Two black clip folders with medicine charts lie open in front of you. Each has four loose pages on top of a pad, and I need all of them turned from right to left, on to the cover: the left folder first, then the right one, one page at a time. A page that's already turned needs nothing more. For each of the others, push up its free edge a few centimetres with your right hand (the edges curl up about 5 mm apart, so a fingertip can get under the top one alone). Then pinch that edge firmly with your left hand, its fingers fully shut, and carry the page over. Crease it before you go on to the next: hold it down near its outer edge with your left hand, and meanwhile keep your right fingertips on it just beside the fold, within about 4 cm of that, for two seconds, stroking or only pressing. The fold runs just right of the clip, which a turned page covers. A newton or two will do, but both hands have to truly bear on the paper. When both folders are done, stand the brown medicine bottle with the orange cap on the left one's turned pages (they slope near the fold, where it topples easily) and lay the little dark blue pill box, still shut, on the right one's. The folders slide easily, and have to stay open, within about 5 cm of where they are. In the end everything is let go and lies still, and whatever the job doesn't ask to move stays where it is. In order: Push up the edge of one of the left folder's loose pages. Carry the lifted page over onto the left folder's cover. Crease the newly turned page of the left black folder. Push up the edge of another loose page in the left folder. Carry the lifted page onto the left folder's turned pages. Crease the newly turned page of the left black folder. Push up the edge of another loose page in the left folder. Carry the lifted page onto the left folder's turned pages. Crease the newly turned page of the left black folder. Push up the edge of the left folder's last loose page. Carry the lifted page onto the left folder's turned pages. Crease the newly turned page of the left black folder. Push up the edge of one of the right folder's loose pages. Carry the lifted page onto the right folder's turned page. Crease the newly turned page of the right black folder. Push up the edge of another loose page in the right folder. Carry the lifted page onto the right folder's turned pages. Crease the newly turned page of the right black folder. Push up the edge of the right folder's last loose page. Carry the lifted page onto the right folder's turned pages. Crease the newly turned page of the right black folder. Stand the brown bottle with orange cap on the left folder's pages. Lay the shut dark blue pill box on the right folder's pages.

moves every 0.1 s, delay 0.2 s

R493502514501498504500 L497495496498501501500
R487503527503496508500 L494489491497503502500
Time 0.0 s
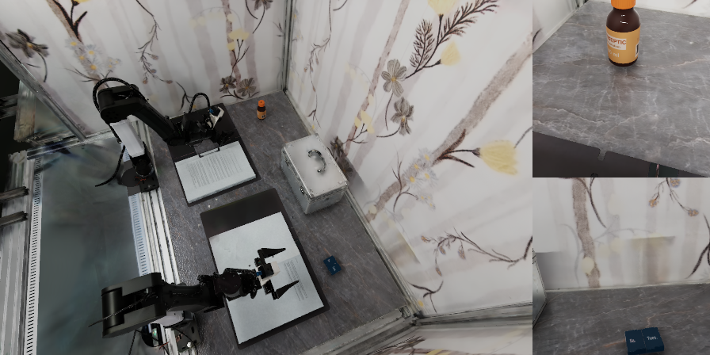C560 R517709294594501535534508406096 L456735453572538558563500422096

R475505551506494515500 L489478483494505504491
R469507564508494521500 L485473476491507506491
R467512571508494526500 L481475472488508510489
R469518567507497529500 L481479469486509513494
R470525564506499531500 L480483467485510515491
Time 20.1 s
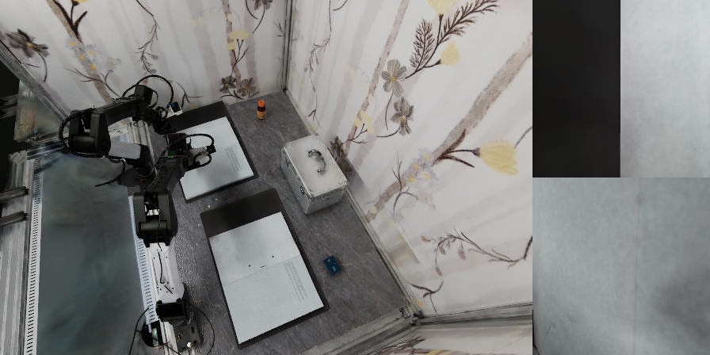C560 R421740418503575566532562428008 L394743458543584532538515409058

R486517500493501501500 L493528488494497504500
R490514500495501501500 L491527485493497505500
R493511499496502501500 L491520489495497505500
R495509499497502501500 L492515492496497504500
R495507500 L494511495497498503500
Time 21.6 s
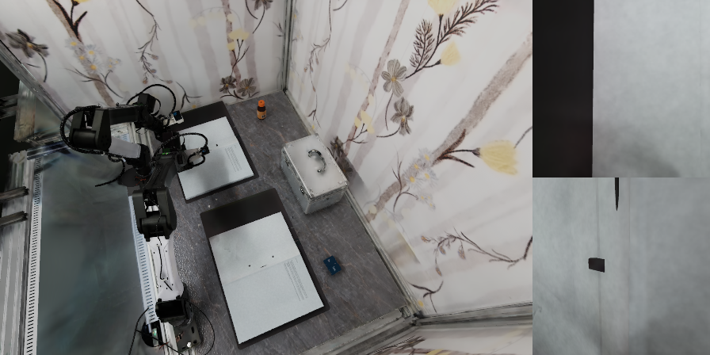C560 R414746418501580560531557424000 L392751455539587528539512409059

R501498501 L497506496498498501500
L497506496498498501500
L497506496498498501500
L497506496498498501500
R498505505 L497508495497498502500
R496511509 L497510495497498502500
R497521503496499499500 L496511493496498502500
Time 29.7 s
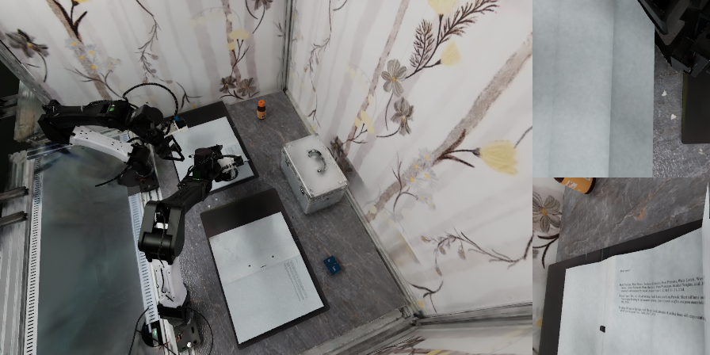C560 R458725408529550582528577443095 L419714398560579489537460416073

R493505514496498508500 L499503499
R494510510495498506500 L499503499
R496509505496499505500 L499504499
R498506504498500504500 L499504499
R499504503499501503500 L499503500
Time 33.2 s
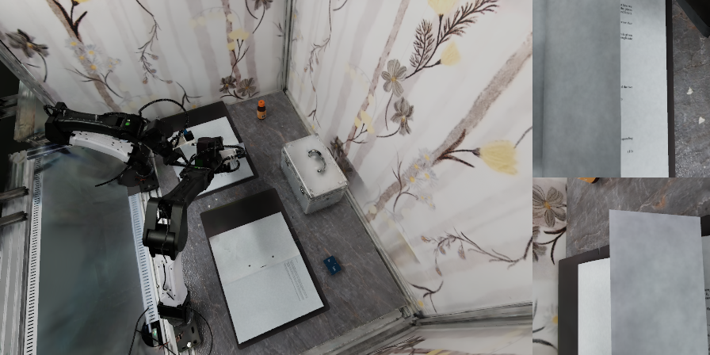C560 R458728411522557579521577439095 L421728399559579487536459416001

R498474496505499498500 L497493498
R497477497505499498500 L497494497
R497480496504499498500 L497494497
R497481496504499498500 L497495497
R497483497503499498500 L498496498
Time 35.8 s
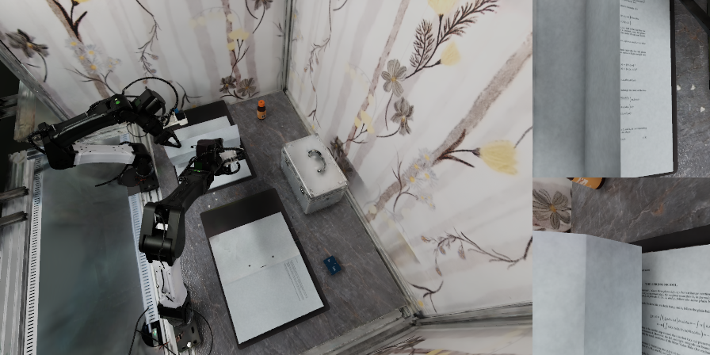C560 R458721409523554581522578442095 L414716413558580486532462413000

R488505504498498501484 L488501536507504499500
R481508506496498501487 L489504539508503499500
R474510509495497502475 L489507538508501499500
R470513512494496502482 L489512539508500500500
R470517511493497503475 L490517537508499500500
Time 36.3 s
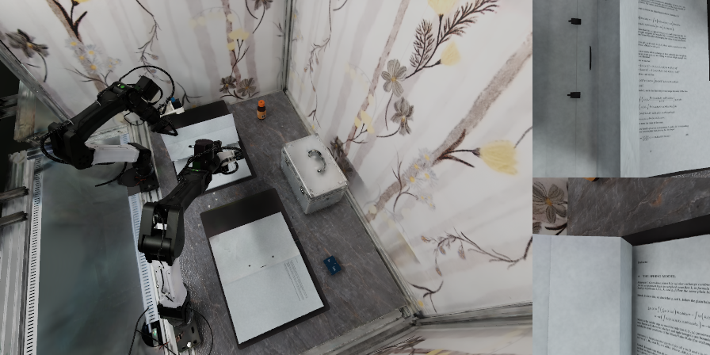C560 R454722410521556580524577441069 L408716428557582491533467411000

R471521509492498503484 L491521535506499500500
R472522508491498503479 L492525532506498501519
R472521509491498503486 L492527529506498501519
R472521509491498503482 L491527529509498503531
R472522508492498503489 L488527530512499505518
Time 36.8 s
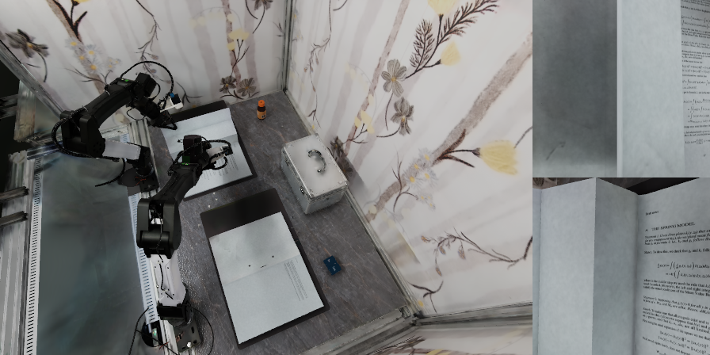C560 R441727414515562577527572436031 L405723440556583496534473410018

R471524507491498503487 L481525545520498509523
R471525506491498503492 L474523560525497512514
R472525507491498503492 L472526564528496513517
R472524506491498503500 L473531560528495513510
R473525506491499503500 L478537541522495511506
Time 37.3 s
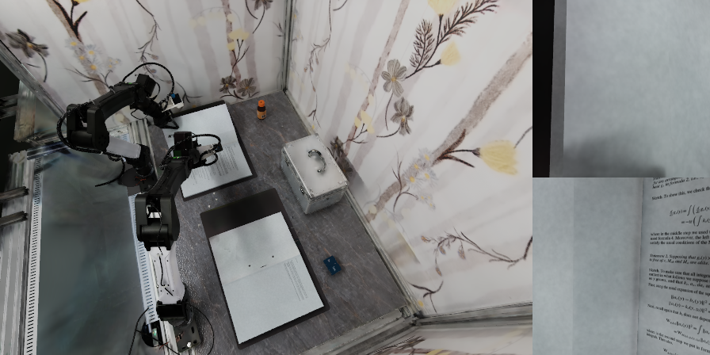C560 R430733418510569572529567432011 L400731456551584516535496406053

R473526506491499503500 L481537529517495509500
R472528505491498503500 L487531516510495506500
R472529504491498503500 L490527507505495504500
R476527502491499503492 L492525500501495503500
R479524502492499503492 L492527494497496503500
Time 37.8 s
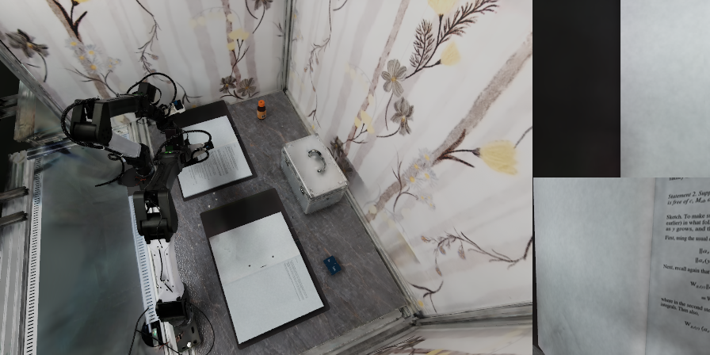C560 R419739421505575566531562428008 L396744463544584531535515408059

R485520500493500503500 L490527490494495505500
R489517500494500502500 L487525488493495506500
R493515498495500502500 L488518492495495506500
R495513498497500502500 L489513495496495505500
R496512498497500502500 L490511496497496504500
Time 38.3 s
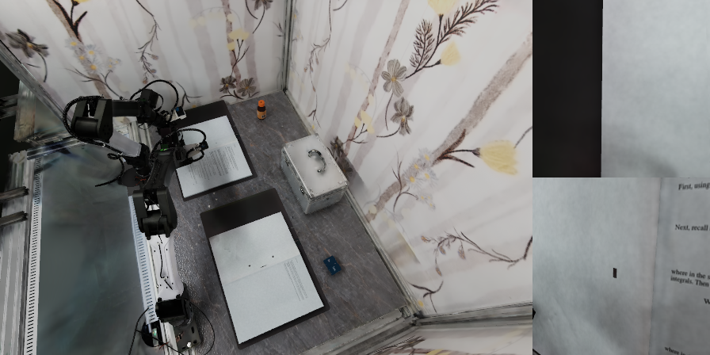C560 R414743423504578562532558425000 L395750460542586528536512407059

R496511498497500502500 L490511496497496504500
R496511498497501502500 L491511496497496504500
R495511499498501502500 L491511496497496504500
R495509499 L492511495497496504500
R496506500 L492510495497496503500
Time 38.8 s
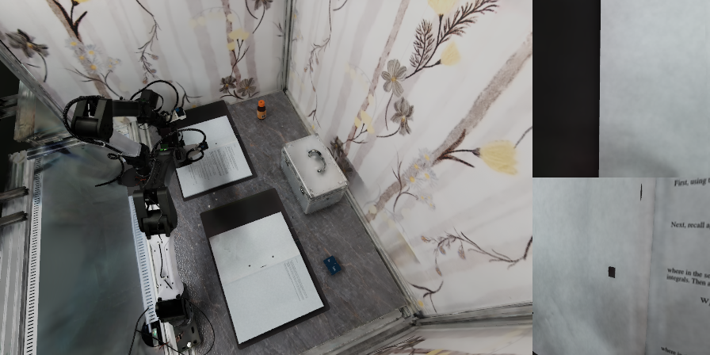C560 R414744422504579561531557424000 L395751460542586527536512407059

R498501501 L492510495497497503500
R500499501 L492510495497497503500
L493510495497497503500
L493510495497496503500
L492510495497496503500
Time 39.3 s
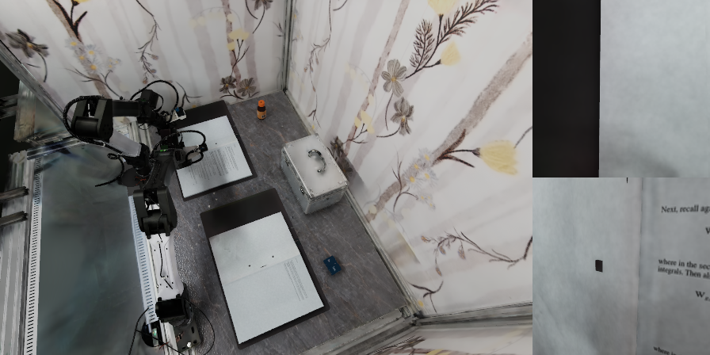C560 R413746422503580560530557424000 L395751460542586527536512407059

L492510495497497503500
L492510495497497503500
L493510495497497503500
L493510495497497503500
R500505501 L492510495497497504500
R500511501 L492510494497496504500
R500520495497500500500 L491511492496496504500
R501531488492499500500 L490513491495496505500
R502531485491499499500 L489514490495496506500
R502527486492500499500 L489515489494496506500
R501526485491500499500 L488516488494496506500
R502527484491500499500 L486517487493496507500
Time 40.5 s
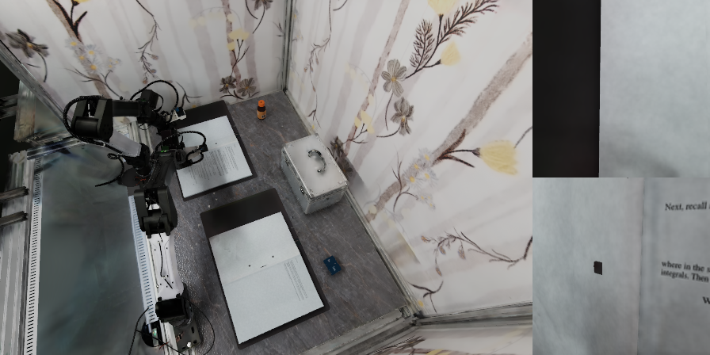C560 R412748423502579561530558424000 L395751460542586527536512407059

R502528484491500499500 L486518486493496507500
R502529483490500499500 L486518484492496508500
R502530483490500499500 L485519484492496508500
R502531482490500499500 L485520483492496508500
R502531482490500499500 L484520482491496509500
R503532481489499499500 L484521481491496509500
R503533480489500498500 L483522480491496509500
R502534480488499499500 L482522479490496510500
R502533480489500499500 L483521480491496509500
R503532481489500499500 L484520482491496509500
R502531482490500499500 L485519483492496508500
R502530482490500499500 L485518484492496508500
R502530483490499499500 L486517485493496508500
R502529483490499499500 L486517486493496507500
R501528484491500499500 L487516487494496507500
R501527484491500499500 L488515488494496507500
R501526485492500499500 L488515489494496506500
R502525486492500499500 L488514490495496506500
R502524486492500499500 L489513491495496505500
R502523487492500499500 L490513491495496505500
R501508495498500499500 L497501503501497500500
R501494503503500500500 L505488515507498496500
R513486499504502499514 L502476511505498498500
R525479494506504497510 L498465508503497500500
R544472485508506495526 L500450494498497499500
R565467478508510492518 L505444478493497498500
R581464481512513489533 L512453455486498496500
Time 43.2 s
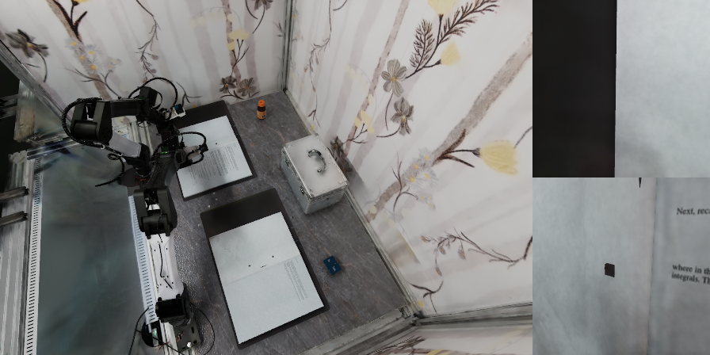C560 R414746422502577564529561426019 L395742463542585532537516408059

R585457490517513488523 L518464439481498494500
R581456493519512487534 L520474430478497493507
R578457493520512486523 L522476429478496492507
R575461487519511486530 L523476430478495492507
R574462481518510486519 L524475432478494492500
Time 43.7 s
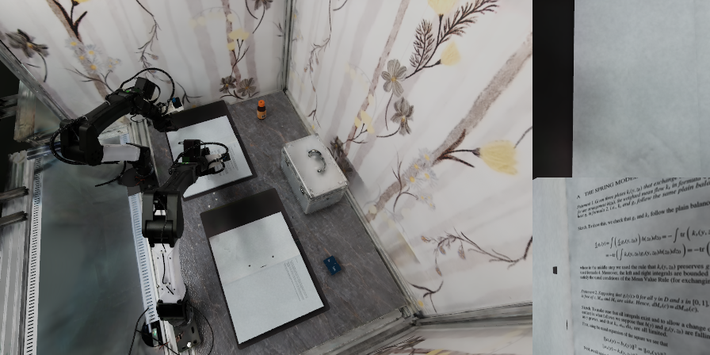C560 R446742413522569569523565427073 L402727445547586521534504406065

R561466473515507489513 L522476434478492492505
R548469467513505491500 L521476437478491493500
R530478470510502493500 L518478439478489494505
R517486476509499494500 L518478442479487495500
R507492489507498495500 L515480453481485496500
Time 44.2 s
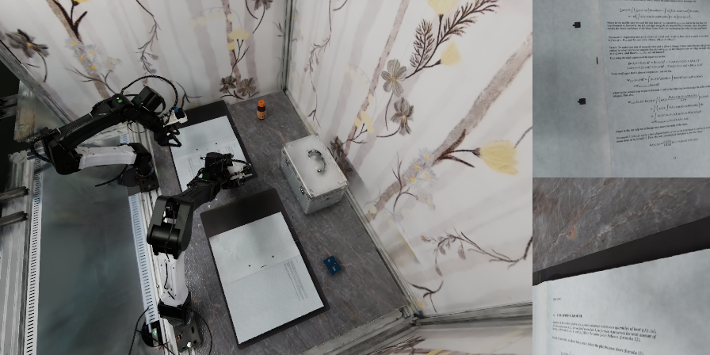C560 R469741399536560571520570431095 L413719416555584497526480405072

R503495496506497496500 L515482465484483496500
R502491501506498496500 L515483482488482495500
R502493501505498497500 L514483489491484494500
R501497498503499497500 L512484498494487494500
R501499497 L510486502497489494500
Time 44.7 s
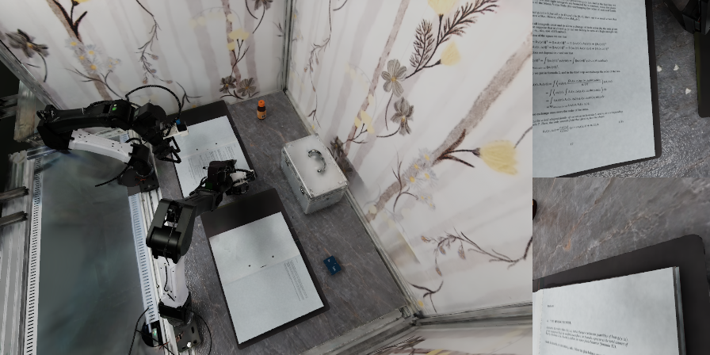C560 R470741397537555575523573436095 L416717398554582484530463412074

R501501496 L508487504499492494500
R501502495 L507487503499495495500
R501502495 L507487504500496495500
R501503495 L506487503500497495500
R501501496 L506489503500497495500
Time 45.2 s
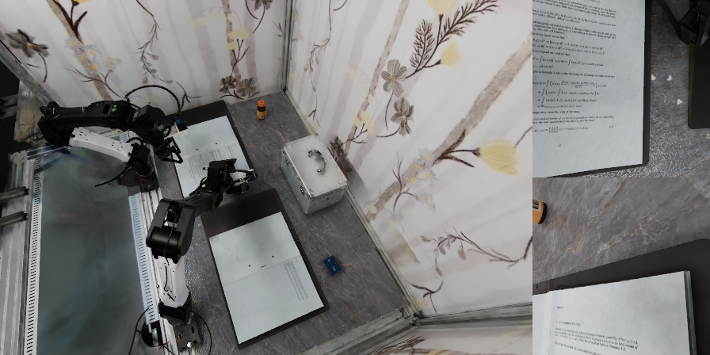C560 R470741398537553576523574437095 L417716398556582485535461415074

R502498498 L504494502500498497500
R502497499 L502497501
R502497500
R502497500
R501497500
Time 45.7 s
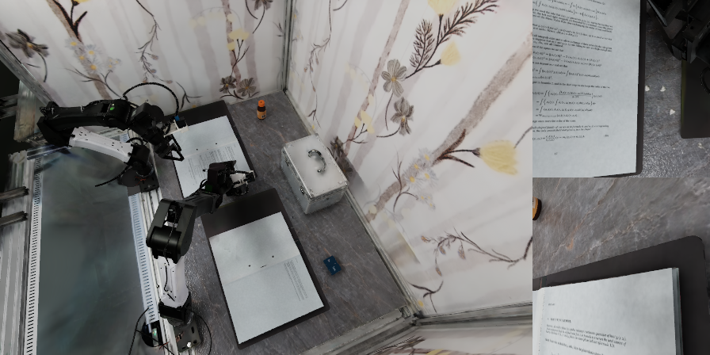C560 R470742397537554576525573436095 L418713398559580487536459416074

R500498500
R500498500
R500498500
R500498500
R500498500
R488498503498494496500 L499500500
R476498507496489491500
R468498508496488492500 L498500501
R465498509497488494500 L498500502500501500500
R470498507498491497500 L497500503
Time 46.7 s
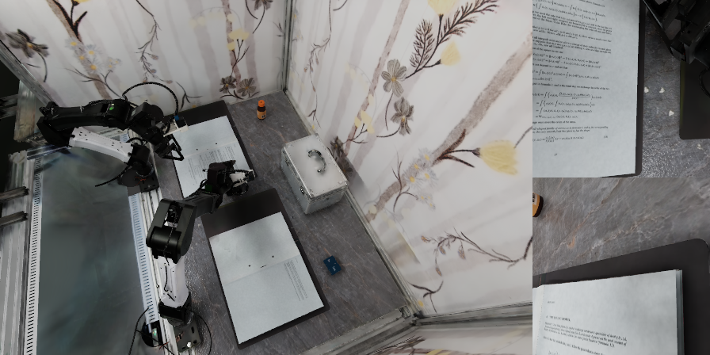C560 R467742398535553577532570436095 L418713398560579487535459416074

R477498505499494498500 L497501502
R484495509500498500500 L496502500500504501500
R488493514501502502500 L496502499499504502500
R491486518501503503500 L495502499499504502500
R493481520502504505500 L494502498499504502500
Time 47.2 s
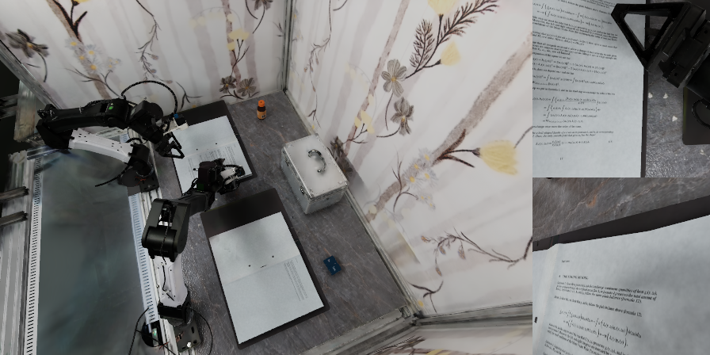C560 R460742400531554579539568438095 L419712400561578489536460416074

R496476518502504508500 L494503498499504502500
R496473516501505510500 L494503498499504502500
R495469517501505512500 L494503498499504502500
R494465520502505513500 L495503498499504502500
R491471520502503512500 L495503497499504502500
